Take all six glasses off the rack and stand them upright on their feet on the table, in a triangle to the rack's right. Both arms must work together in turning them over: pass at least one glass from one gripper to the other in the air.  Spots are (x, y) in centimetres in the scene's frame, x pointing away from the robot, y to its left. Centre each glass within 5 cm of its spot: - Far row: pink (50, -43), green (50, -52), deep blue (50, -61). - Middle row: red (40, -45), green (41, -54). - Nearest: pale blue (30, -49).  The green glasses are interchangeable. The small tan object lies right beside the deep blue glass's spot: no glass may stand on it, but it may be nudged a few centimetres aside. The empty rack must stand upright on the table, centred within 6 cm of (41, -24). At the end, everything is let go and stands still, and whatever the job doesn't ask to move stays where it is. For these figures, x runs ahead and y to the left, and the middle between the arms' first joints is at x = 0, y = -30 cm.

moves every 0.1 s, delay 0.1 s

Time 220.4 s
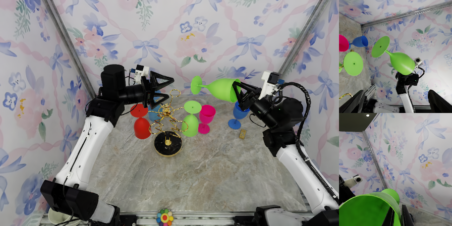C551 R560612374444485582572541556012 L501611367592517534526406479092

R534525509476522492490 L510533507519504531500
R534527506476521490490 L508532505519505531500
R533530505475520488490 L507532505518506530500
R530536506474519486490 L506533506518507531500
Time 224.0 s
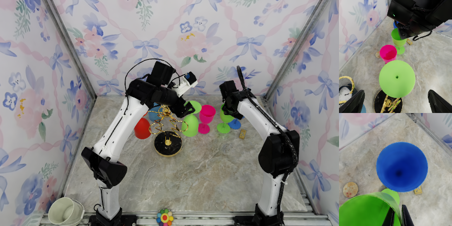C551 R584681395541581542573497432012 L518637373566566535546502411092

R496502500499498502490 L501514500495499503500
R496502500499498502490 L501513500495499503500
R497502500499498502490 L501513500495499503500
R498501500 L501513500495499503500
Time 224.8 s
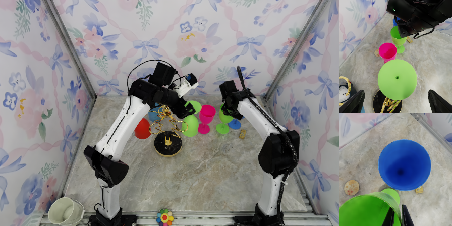C551 R584682395539582542575498433012 L519640373565568534546500411092

L499502499
L499502499
R500501500 L501504500
R499502500501500501490 L503507501
R498505500502500501490 L509512503
R497507500502500502490 L514518506
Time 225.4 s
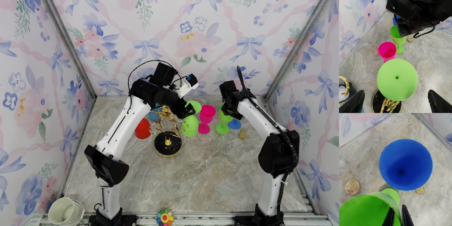C551 R583683395539582542575498434012 L519640373565568534546500411092

R497504500503500502490 L517523509
R496498501504500502490 L518526511
R497495501504500502490 L515522511
R498493501504500501490 L512516510
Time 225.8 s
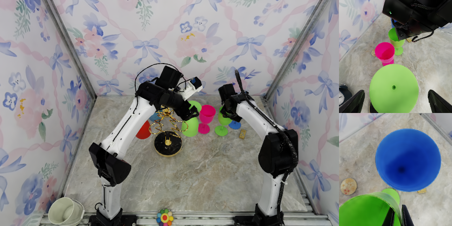C551 R583687395538583541575498434012 L524646374564569532545499411092

R497494501504500501490 L507510508
R497495501504501501490 L504507506
R497495501504501501490 L502507504500498500473
R497496501504500501490 L502507503499499501473
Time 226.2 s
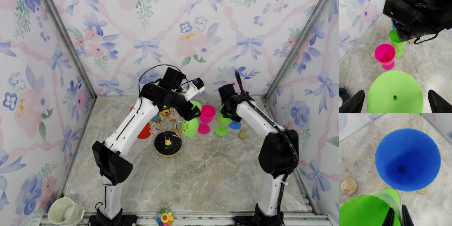C551 R583687395538583541575498434012 L526647376565569533546500411080

R498497501504500501490 L501507502499499501485
R497497502503500501490 L501507501499499501491
R497497502503501501517 L501507501499499501491
R497497502503501501517 L501507501498499501491
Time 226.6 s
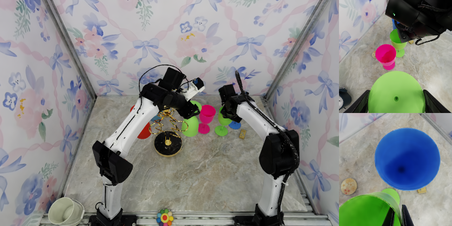C551 R583687395538582542575499434014 L526647376565568534546501411074

R498497502503501501514 L500501499500500500490
R499497500 L499494498503500500490
R499496499 L498489498506500500490
R499494498 L497484498509500500490
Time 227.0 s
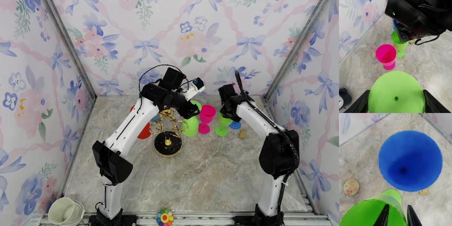C551 R583686396538582543575500434027 L526647376564568534546501411074

R499489498 L497483497513500500490
R499484498 L496482497516500500490
R497475496 L495481497519500499490
R496468495 L495481499521499499490
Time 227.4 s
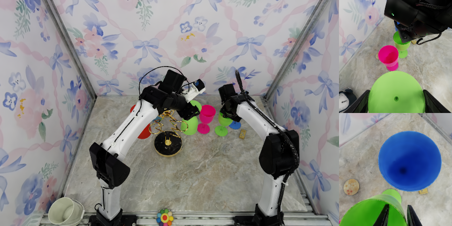C551 R582684396538582544575501434027 L526646375563566540546510412074

R492465488503501499532 L495481501521499499490
R489466481503501497532 L495481503521499499490
R485464470505501494517 L494482503518499498490
R484456464509502492500 L493483503516499498490
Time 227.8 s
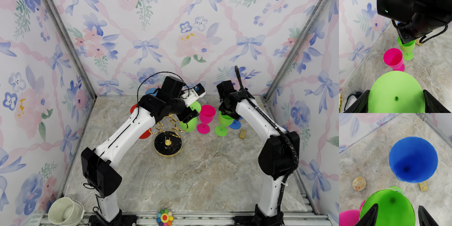C551 R577679394537581546577501436059 L525646374564559549545524414074

R488455464511503492500 L490483501512498498490
R493461466511505492500 L488484499509498498490
R500473475508506492500 L488484499507498498490
R504482480505506493500 L490485498506499498490
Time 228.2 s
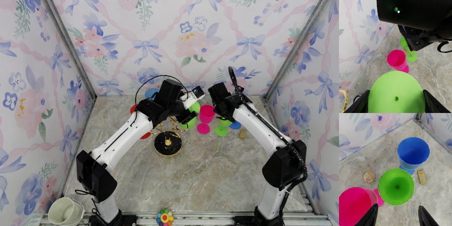C551 R569667385540574555578504438059 L524645374564557552545529415074

R508488486503506494500 L493485499505499498490
R511490488502505495500 L494485499505499498490
R512490490502504496500 L494485500505499497490
R511490491502503497500 L494485500505499497490
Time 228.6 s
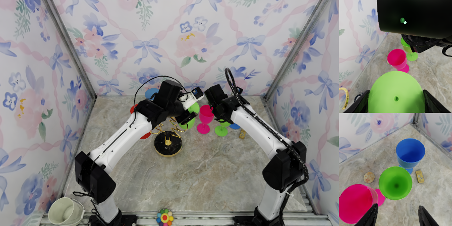C551 R568667384543572554577502436059 L523645374563557553544529415074

R510489491502503497500 L494484499505499497490
R509488492502503498500 L494484500505499498490
R509488493502503498500 L494485500505499498490
R509488493502503498500 L494485500505499498490
R509488493502503498500 L494485500504499497490
